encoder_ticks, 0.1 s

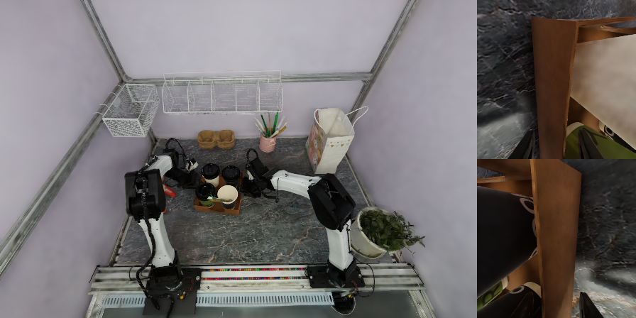R joints 39 118 80 -23 -18 52, 350 41 44, 18 54 -83, -10 -82 -56, 40. L joints 6 117 83 -57 34 13, 384 251 49, 5 -58 -82, -11 -81 57, 39. Camera -117 50 866, 63 1 -77, -1 -100 -2
2487,3385,2956,1792,1844,2640,40,2120,3381,2996,1399,2439,2195,39

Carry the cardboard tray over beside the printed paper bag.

2486,3382,2954,1797,1843,2641,39,2118,3379,2993,1403,2439,2193,39
